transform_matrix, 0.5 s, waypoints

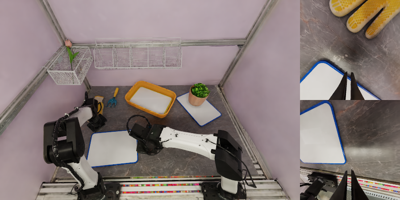R 180 87 89, 6 23 -97, -9 -97 -24, 7. L 346 374 39, 14 4 -99, 76 -65 8, 8. Camera -45 56 793, 63 -1 -77, -1 -100 0
right matrix: 0.994 -0.087 0.062 0.180 -0.099 -0.967 0.234 0.087 0.040 -0.239 -0.970 0.089; gripper: 0.007
left matrix: 0.635 0.759 0.143 0.346 0.762 -0.646 0.044 0.374 0.126 0.081 -0.989 0.039; gripper: 0.008

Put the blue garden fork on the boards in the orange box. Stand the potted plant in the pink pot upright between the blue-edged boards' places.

right matrix: 0.999 0.005 0.037 0.190 -0.008 -0.937 0.350 0.070 0.036 -0.350 -0.936 0.146; gripper: 0.015
left matrix: 0.677 0.632 0.378 0.397 0.666 -0.744 0.051 0.372 0.313 0.218 -0.924 0.062; gripper: 0.013
